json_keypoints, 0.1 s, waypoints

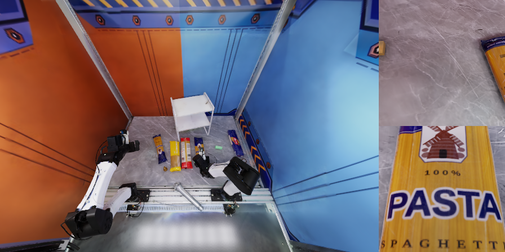R 265 -157 25, 76 3 -65, 7 -100 4, 71. L 284 343 211, 72 10 -69, 14 -99 1, 96. Camera -127 -67 890, 65 0 -76, -1 -100 -1
{"right": {"points": [174.1, -160.4, 103.0, 262.0, -112.1, 23.1, 268.2, -202.4, 26.6]}, "left": {"points": [197.6, 331.5, 293.5, 292.1, 285.4, 211.4, 276.0, 400.7, 210.8]}}

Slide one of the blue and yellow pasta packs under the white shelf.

{"right": {"points": [199.8, -170.5, 133.0, 299.7, -138.5, 69.4, 301.6, -189.0, 67.1]}, "left": {"points": [198.4, 332.0, 293.3, 292.2, 286.2, 210.4, 276.4, 401.5, 210.4]}}
